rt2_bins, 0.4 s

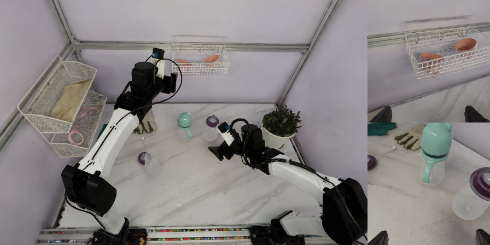R 339 -91 169, 61 61 -51, 74 -67 8, 90. L 478 125 426, 92 -34 -20, -34 -94 1, 73. Camera -143 82 870, 65 -3 -76, -2 -100 2

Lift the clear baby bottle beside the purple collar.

0 116 144 117 134 107 148 7 102 139 101 138 152 123 62
